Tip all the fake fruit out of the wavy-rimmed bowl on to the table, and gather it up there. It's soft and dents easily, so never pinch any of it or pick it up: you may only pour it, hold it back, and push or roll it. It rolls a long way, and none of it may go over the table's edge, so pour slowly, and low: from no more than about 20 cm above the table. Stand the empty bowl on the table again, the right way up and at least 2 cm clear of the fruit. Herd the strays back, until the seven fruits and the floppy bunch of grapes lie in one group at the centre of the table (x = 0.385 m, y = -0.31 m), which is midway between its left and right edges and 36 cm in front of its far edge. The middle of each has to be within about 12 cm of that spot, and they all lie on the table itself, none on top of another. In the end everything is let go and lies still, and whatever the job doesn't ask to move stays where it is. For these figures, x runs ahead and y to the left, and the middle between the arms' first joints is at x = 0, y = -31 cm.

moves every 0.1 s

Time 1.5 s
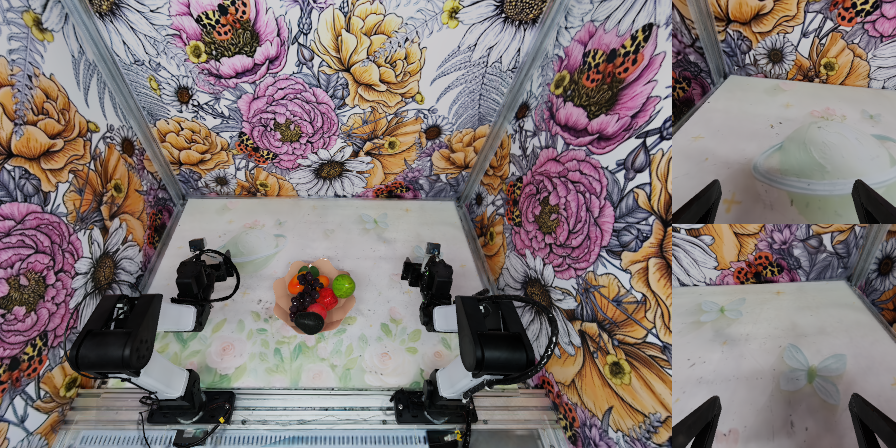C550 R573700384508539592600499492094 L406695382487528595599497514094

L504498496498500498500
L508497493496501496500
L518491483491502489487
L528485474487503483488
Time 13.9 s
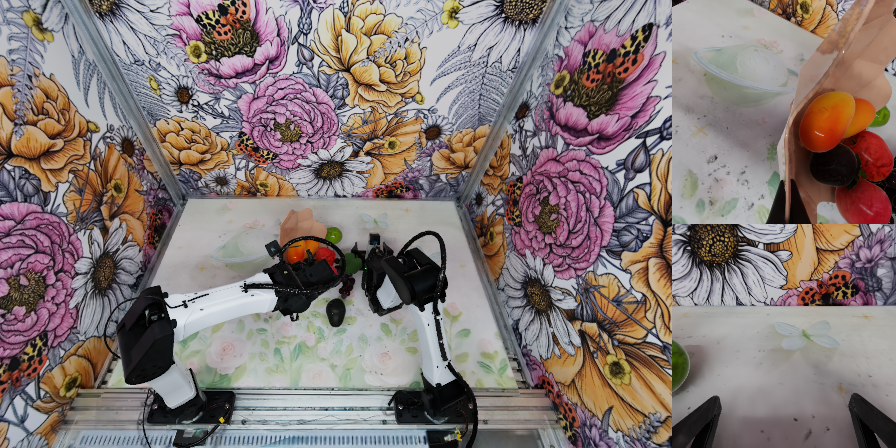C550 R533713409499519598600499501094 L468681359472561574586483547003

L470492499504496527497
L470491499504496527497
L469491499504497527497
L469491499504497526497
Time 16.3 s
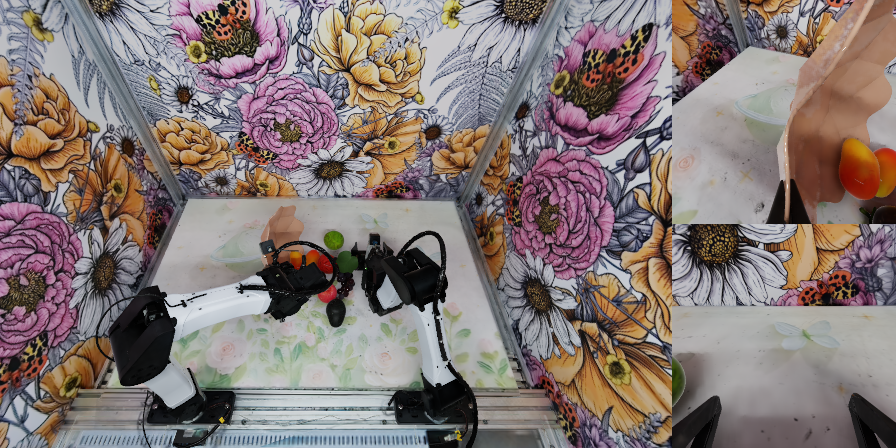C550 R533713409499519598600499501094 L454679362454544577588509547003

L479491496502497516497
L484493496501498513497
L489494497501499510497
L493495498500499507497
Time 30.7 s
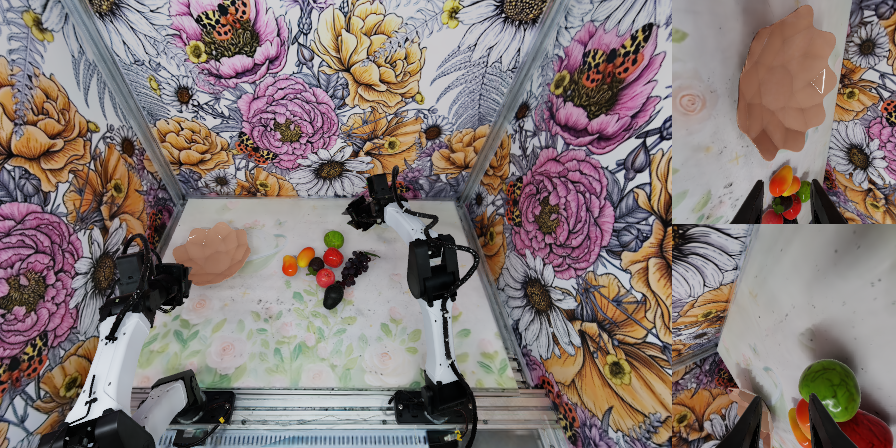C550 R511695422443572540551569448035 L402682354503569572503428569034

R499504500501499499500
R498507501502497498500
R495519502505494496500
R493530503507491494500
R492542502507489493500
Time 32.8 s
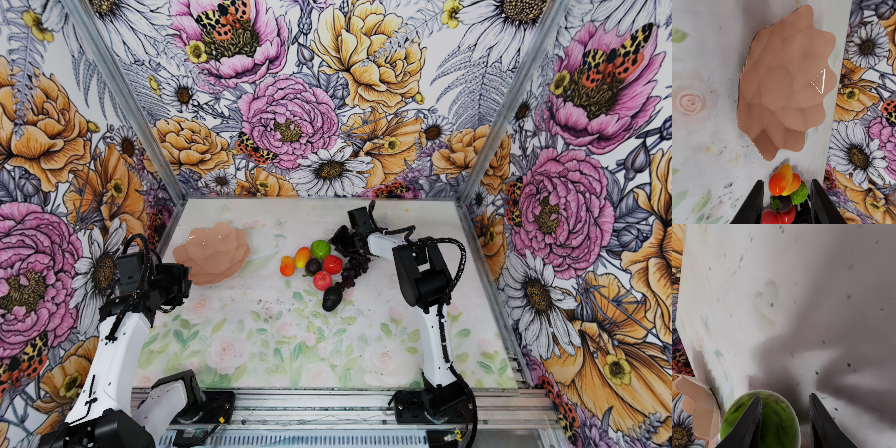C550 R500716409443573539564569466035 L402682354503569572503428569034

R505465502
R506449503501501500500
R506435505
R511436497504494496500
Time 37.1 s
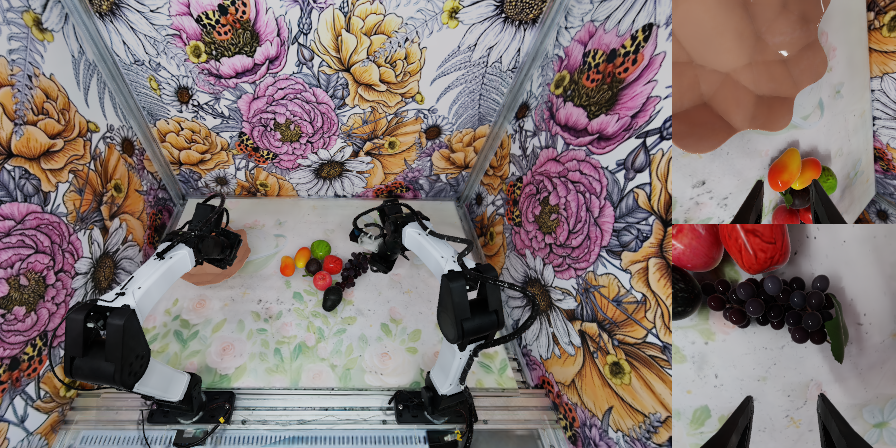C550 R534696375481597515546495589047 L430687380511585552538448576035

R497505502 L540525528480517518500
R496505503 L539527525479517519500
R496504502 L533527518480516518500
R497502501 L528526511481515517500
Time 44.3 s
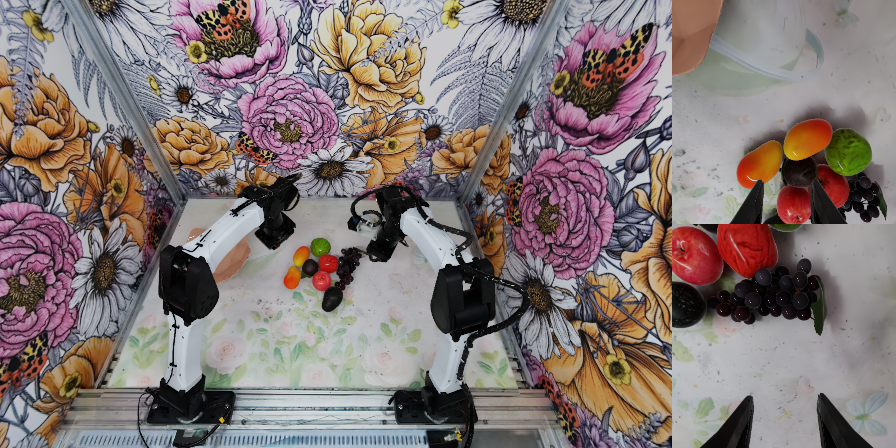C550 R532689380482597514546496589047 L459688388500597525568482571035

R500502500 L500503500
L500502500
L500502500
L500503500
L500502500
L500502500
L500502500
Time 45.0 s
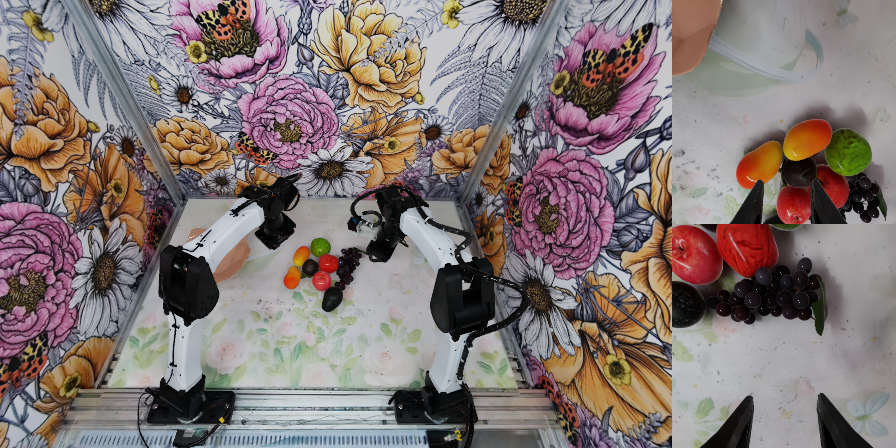C550 R532689380482597513546496589047 L459688388500597525568482571035

hold
hold
hold
hold
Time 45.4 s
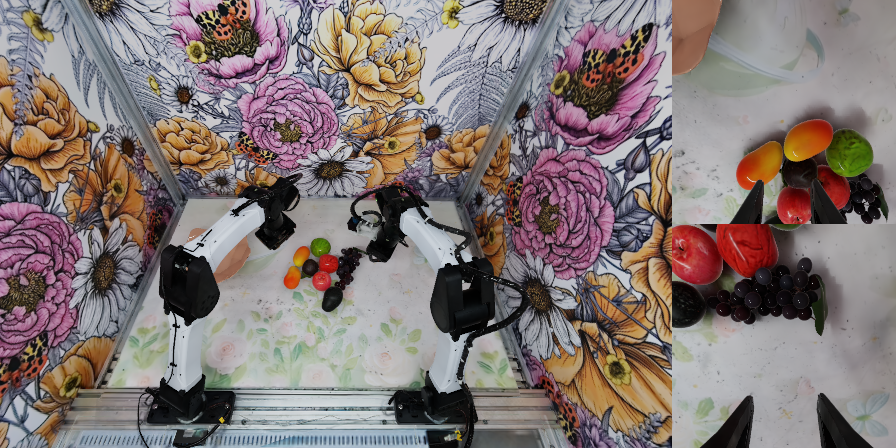C550 R532689380482597513546496589047 L459688388500597525568482571035

done
